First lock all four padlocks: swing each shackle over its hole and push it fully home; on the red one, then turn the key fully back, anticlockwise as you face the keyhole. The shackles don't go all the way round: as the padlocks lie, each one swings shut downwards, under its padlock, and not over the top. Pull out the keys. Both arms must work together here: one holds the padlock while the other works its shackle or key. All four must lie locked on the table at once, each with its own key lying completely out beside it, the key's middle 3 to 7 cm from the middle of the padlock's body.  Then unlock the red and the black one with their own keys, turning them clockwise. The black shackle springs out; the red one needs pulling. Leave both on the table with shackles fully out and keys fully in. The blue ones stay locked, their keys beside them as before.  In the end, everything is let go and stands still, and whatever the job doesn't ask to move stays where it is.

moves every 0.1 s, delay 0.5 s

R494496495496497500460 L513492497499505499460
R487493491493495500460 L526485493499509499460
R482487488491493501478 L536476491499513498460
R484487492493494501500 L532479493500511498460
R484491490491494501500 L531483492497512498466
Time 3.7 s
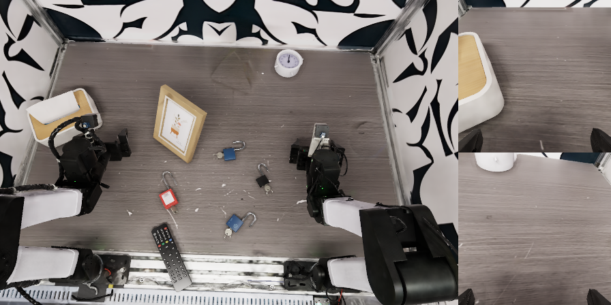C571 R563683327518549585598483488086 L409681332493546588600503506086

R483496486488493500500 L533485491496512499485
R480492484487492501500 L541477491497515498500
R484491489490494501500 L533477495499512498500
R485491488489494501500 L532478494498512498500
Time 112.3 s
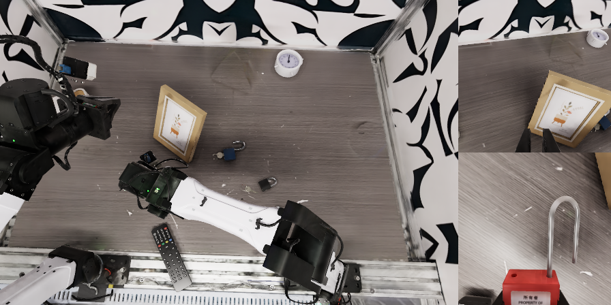C571 R463678285481596519582504558038 L437628326536556575593486466013

R499464518514487521490 L521501492500507500500
R499464518516488521490 L521501493500507500500
R497463519517488521490 L521501493500507500500
R498462519518488521490 L522501493500507500500
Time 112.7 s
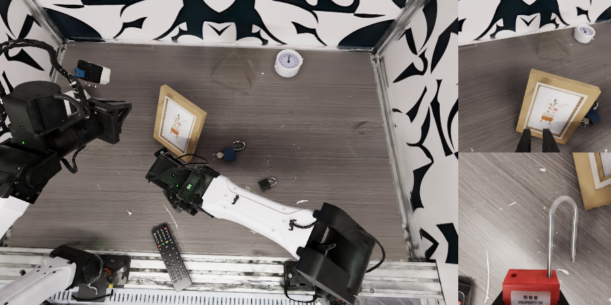C571 R469676288471593521576509565038 L443628324541556572591486460013

R498461520519488520490 L523501494500507500500
R498460520521488520490 L523501494500507500500
R498459519522488520490 L522500495500506500500
R499459519523488519490 L522498495501506500500
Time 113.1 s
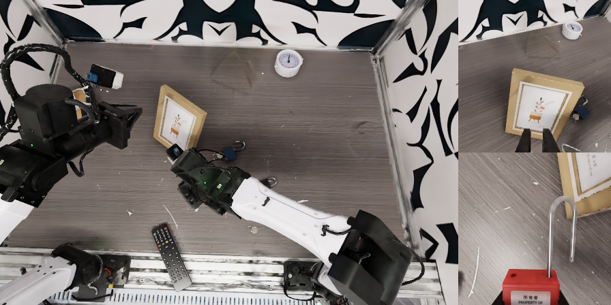C571 R474674292458587526568511573038 L449628322545556569588486454013

R499458519525488519490 L522496496502506499500
R499456520526489518490 L521495497502506499500
R499455520527489518490 L521494497502506499500
R500454520529490517490 L523492497503506499500
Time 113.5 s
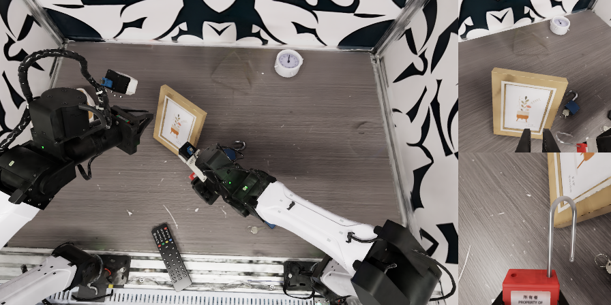C571 R480672296446578532559508580038 L456630318551557564583486446013

R501454520530490516490 L524490497503506498500
R502453519531490515490 L524488498504506498500
R502451520532490515490 L523486499504505498500
R502450519533491514490 L524486499505506498500
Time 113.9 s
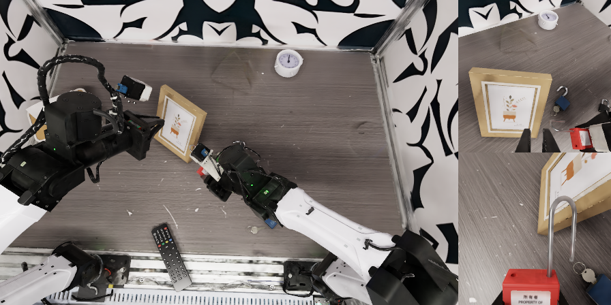C571 R484670300438569538553500585038 L461631316554559560580486442013

R503450519534491513490 L524486499505505497500
R504449518535492512490 L523487500504505497500
R505449518536493512490 L524487500504505497500
R506449517537493510490 L524486500504505498500
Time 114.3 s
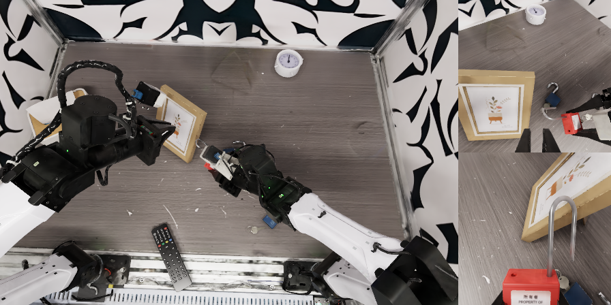C571 R489668304432557546547486587038 L467632313558560556576486437013

R507450516538493509490 L525486498504505498500
R507452516538494507490 L524486498504505497500
R508456515538495506490 L523487498504505497500
R508457513536495505490 L522488499504504497500
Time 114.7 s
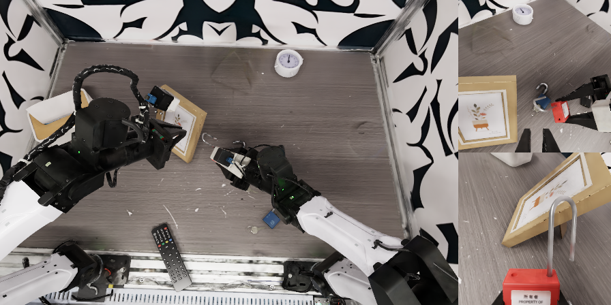C571 R494665309427543553543468585038 L473633311561559552572485432013

R507458511534496505490 L521487500504504497500
R505458509531496504490 L519486500504503497500
R501461505525497505490 L514486502504502497500
R501464503522497504490 L513486502504502497500
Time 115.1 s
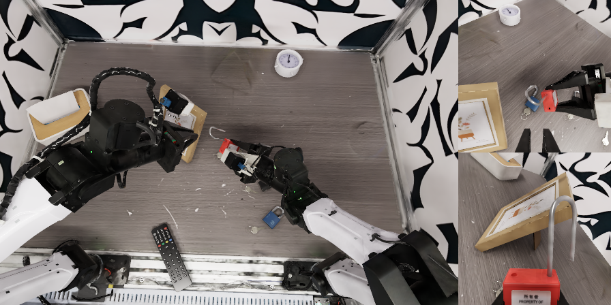C571 R499661314425528560540447575038 L480633309564559548568485428013

R502467503521498504490 L512486503504502497500
R505471504520499503490 L514487502504502497500
R506472505520499503490 L515487501504502497500
R506472504520499503490 L515487500504502497500
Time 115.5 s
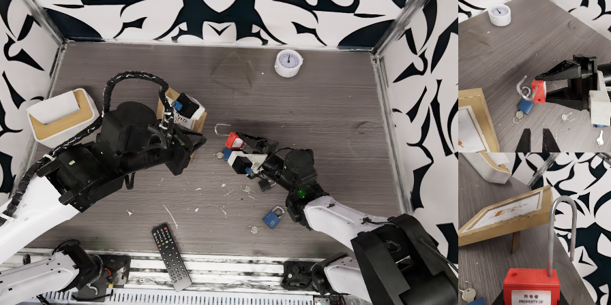C571 R502657317424516563538432563038 L484633307566559545564485425013

R503472502517499503490 L512487502504501497500
R501473500514499503490 L509486504504501498500
R499474499512498504490 L507487505504500498500
R499476499510499504490 L506487505504500498500
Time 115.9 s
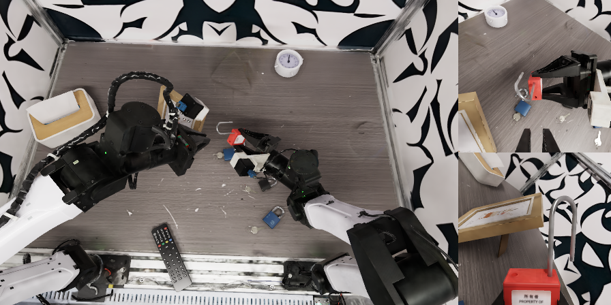C571 R503655319423509564536424554038 L486633306568559544563485424013

R499477499509499504490 L505489504503500498500
R500478499508499504490 L505489503503500498500
R500480499507499504490 L504491503503500498500
R500483500506499503490 L503494502
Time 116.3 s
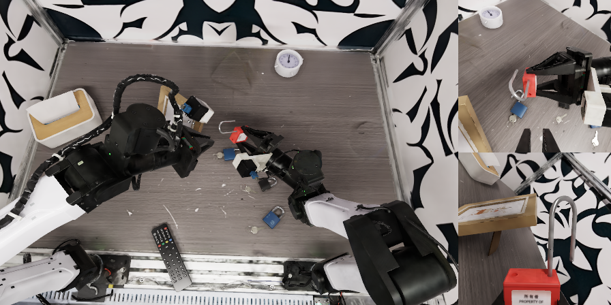C571 R504654319423506564535421550038 L488632306568559544562485423013

R500487500504500503490 L502497501
R500491500503500502490 L501498501
R500494501
R500496501
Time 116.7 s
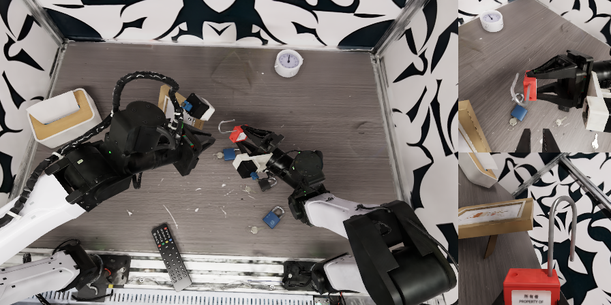C571 R504651319422502563536419547038 L489630307569557545562486423013

R500498501
hold
hold
hold
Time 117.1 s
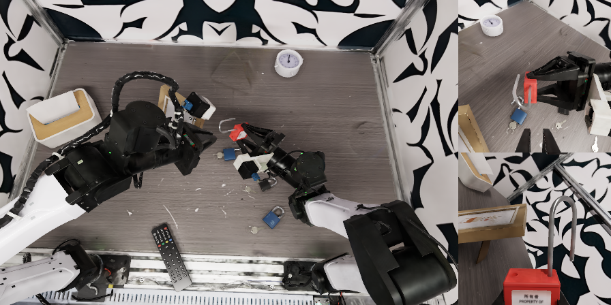C571 R504649319422498563537418544038 L489629307569556545562486423013

hold
L504498501500500500494
L508495502501500500494
L512494503
L512494502
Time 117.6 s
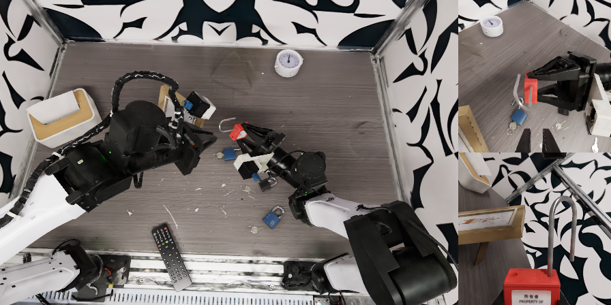C571 R504648319422498563538418544038 L489629307569556545562486423013

L512496503
L511499503500499501500
L511504505
L512508506
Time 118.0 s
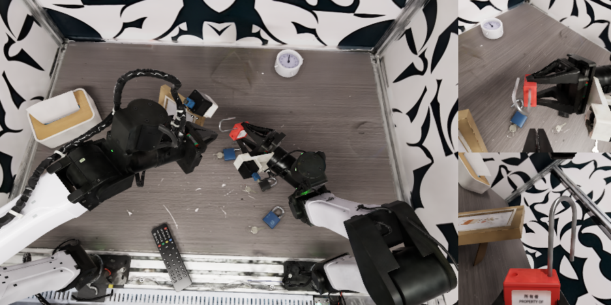C571 R504648319422497563538418543038 L492627308570555545561487422004

L511510508
L511510509
L507507508
L504503508
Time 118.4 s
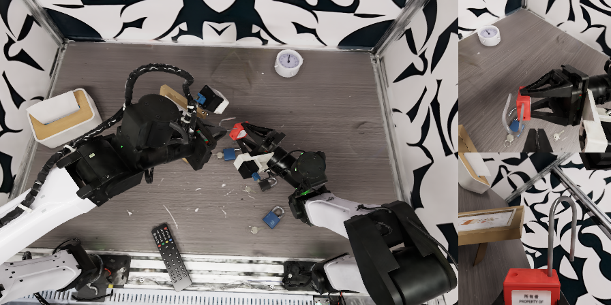C571 R504648319422497563538418543038 L496626309570555546561488421004

L500500507500500498528
L497499507500500499529
L494501506500499499515
L492504506
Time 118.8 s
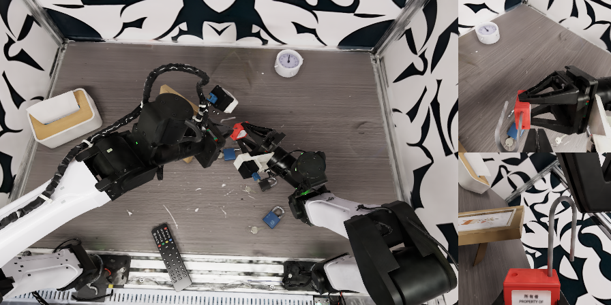C571 R504648319422497563538418543038 L499630311569556545561488422004

L490510503
L489516499
L488520495
L488517492
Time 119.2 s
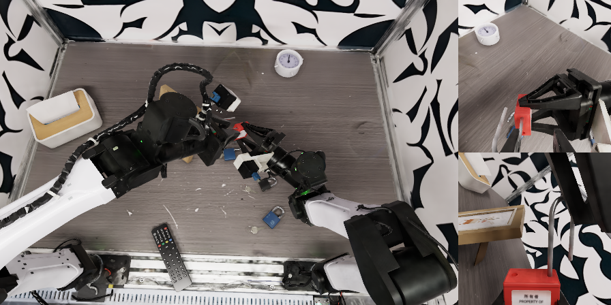C571 R504648319422498563538418544038 L499630313569555546562488422031

R500498500 L488510491
R500498500 L490505492501502499500
R500498500 L490502492503503499500
R500498500 L490503493503503500500
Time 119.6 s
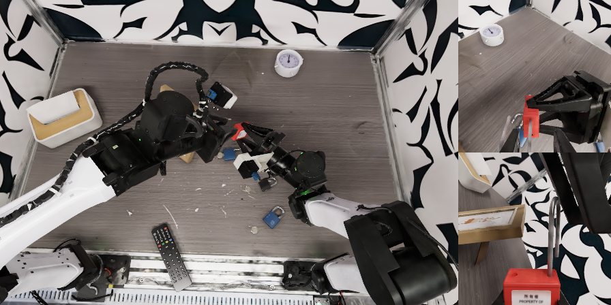C571 R504649319422499563537419545038 L498634314568556547563488423031

R500498500 L490503493504504501487
R500498500 L490502493505505502487
L492501493505505502492
L493500494503504501500
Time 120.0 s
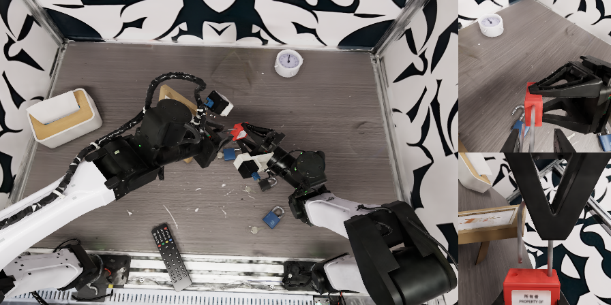C571 R504649319422499563537419545038 L496638313568556547562489423031

L494500495502503500500
L494500495
L494501495
L493501495
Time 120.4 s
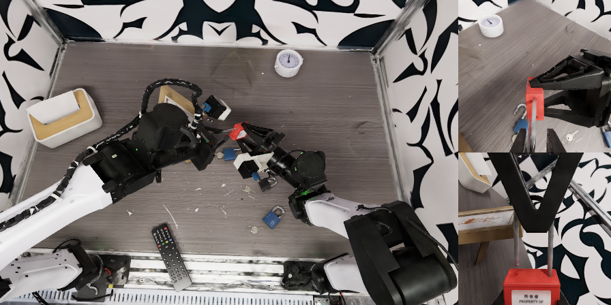C571 R504648319422498563538419544038 L495639312568556547561492421019

L495500496
L497499498
hold
hold
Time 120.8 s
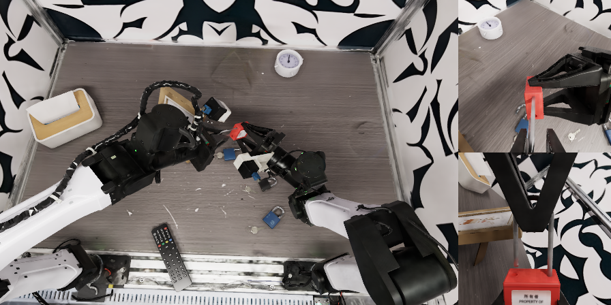C571 R504648319422498563538418544038 L495639312569556547559494420019

hold
hold
hold
hold
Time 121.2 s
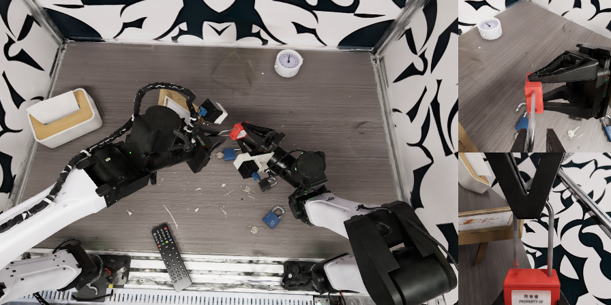C571 R504648319422498563538418544038 L493638311570555546558494419019

L500501500500499501482
L500501500500499501482
L500501500500500500495
hold
hold
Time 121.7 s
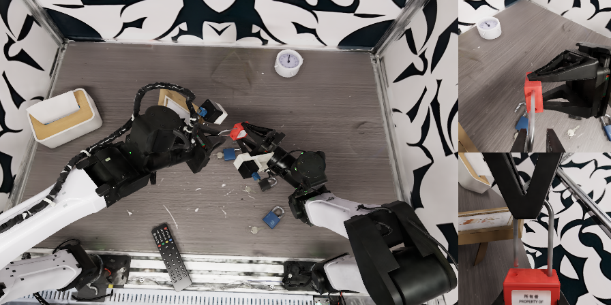C571 R504648319422498563538418544038 L493638311570555546558494419019

hold
L503502501
L504504502
L505505503
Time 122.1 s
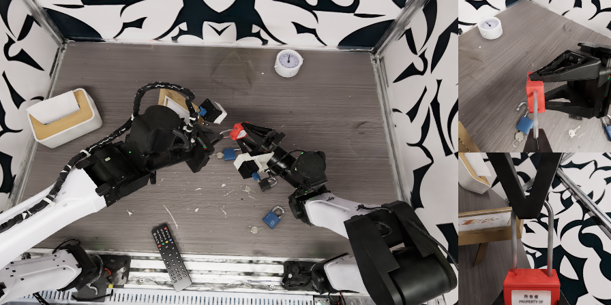C571 R504648319422498563538418544038 L493638311570555546559494419003

L506506505
L508507506
L509508507
L508507506
L507506505
L506505504
L505505504
L505505504
L505505504
L505505504
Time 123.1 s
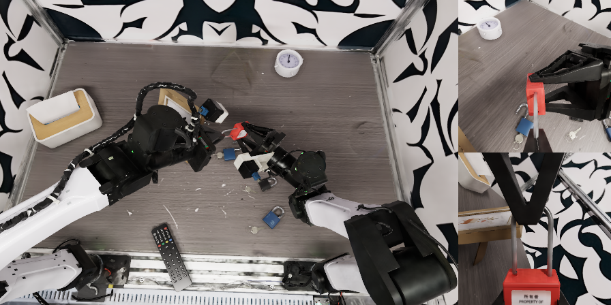C571 R504648320422498563538418544038 L494639312570555546558494419003

L504504503
R498499498 L502503501
R498498498 L502503500
R497498497 L501502499
R497498497 L501502499
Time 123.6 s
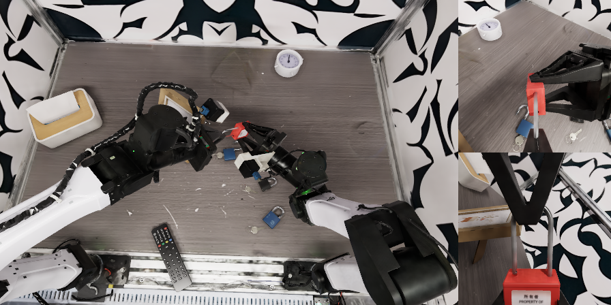C571 R505648320423499564538418544038 L495640313570554547559494419003

R497498497 L501502499
R497498497 L501502498
R497498497 L501502498
R497498497 L501502498
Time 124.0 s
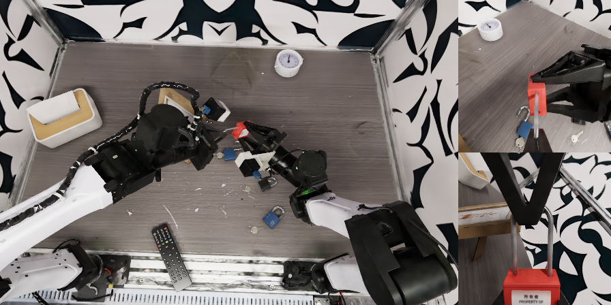C571 R505649321424499565538418543038 L495640313570554547559494419003

R497498497 L501502498
R497498497 L501502498
R497498497 L501502498
R497498497 L501502498498499500498
R497498497 L501502498497498499498
R498498497 L501502498496498498498
R498498497 L502502498495497498498
R498498497 L502502498495497498498
R498497497 L502502498495497497498
R498498498 L501502498495498497498
L501500498495498497498
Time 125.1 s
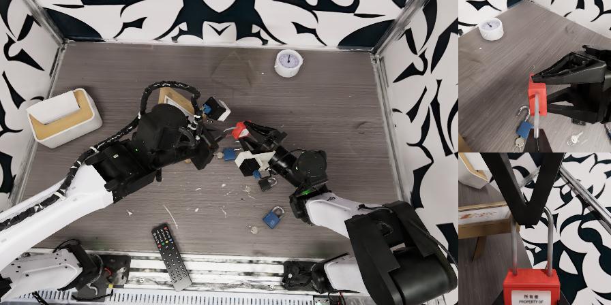C571 R505649321424499565538419544038 L495640313569554547560493420003

R503499502 L500498498496498496498
R503499501 L500498498495498496498
R503499501 L500498498495498496498
R503499501 L500498498495497496498
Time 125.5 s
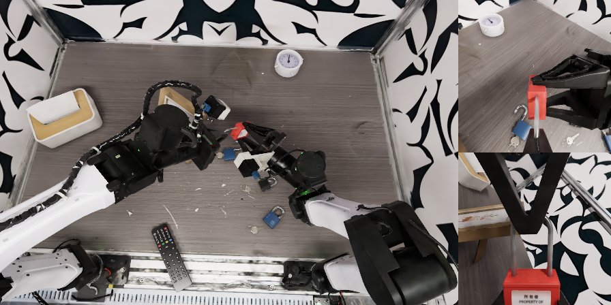C571 R504648320423498564539419545038 L496641313568556547563488423003

R502499501 L501499500496499497498
R502499501 L501500501498500498498
R501499501 L502501502500501499498
L502502502501502500498
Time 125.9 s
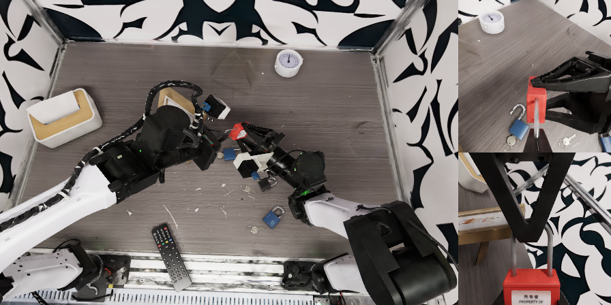C571 R504648320423498563538419545038 L496641313568556547564485425003

L502503503502503501498
L503504504503504502498
L502504503503504502498
R498498499 L502503503502503502498
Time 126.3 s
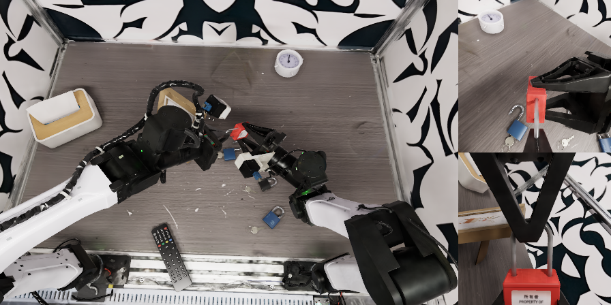C571 R504648320422498563538419545038 L497641313569555547564485425003

R497498499 L501503502502503502498
R497499498 L501503501501503501498
R496499498 L500504501501502501498
R496499498 L500504501
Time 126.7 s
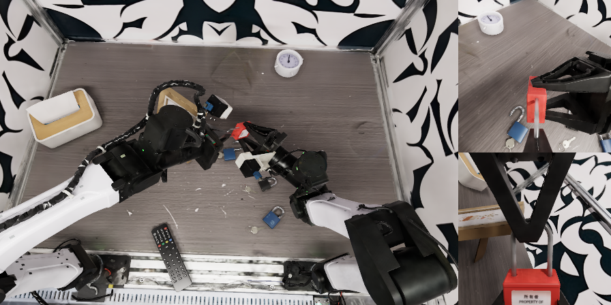C571 R505649320423499564538419544038 L497641314569555547564486424003

R496499498 L500504501
R496499498 L500504501
R496499498 L500504501
R496499498 L500504501
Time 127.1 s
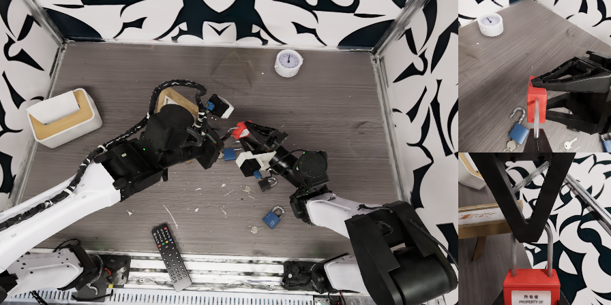C571 R505648320424498565539418543038 L498641314569555547563487424005

R496499498 L500504500
R496499498 L500504500
R496499498 L500504500
R496499498 L500504500501502501522
R496499498 L500504500501502501522
R497500499 L499503500501502501516
R508507508495505499490 L497495500
R509508509495505499490 L497494500
R508507508495505499490 L497494500
R506508507495504499490 L495493499
R505508506495503499490 L493491497
R504508505496503499490 L490487495
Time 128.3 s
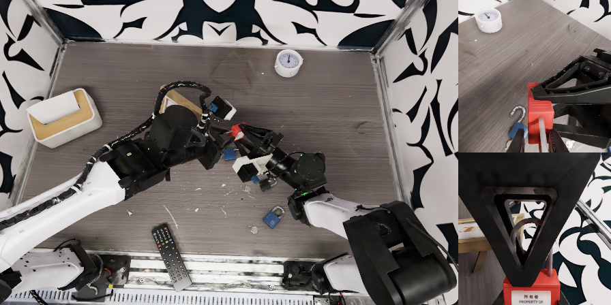C571 R502646318420495560537417542038 L498644314568557546562488423023

R503506503497502499490 L488484494
R502503502 L484483492
R501501501 L480485490
R500499500498501502490 L478488488500500502500
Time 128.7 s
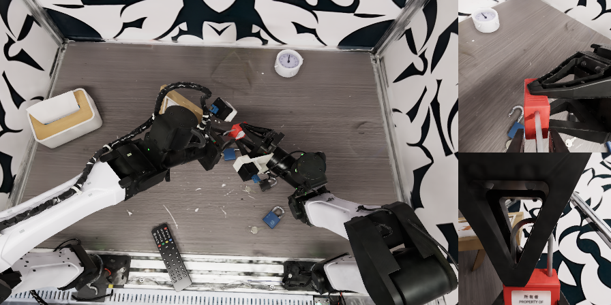C571 R503647318421496561537418543038 L498644313569557545561488422023

R499498499497501503490 L478490487
R499497499493502506490 L482495489503501502506
R500497499489502509490 L486499491505502502506
R499498498485502512490 L491503495508503503500
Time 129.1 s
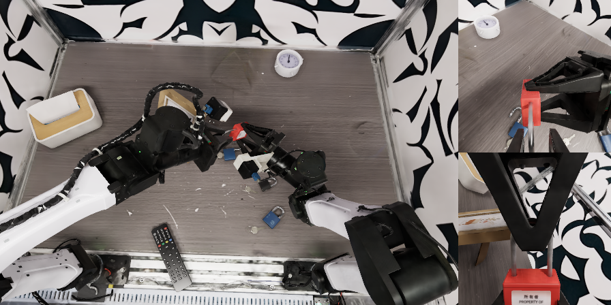C571 R504648319422499563537418545038 L496639311571553546561488421023

R498499497481503515490 L495499500512503501500
R497500497479503516490 L498496502514503500500
R498500497478503517490 L498493503516503499500
R499502498477504517490 L499489504517503499500
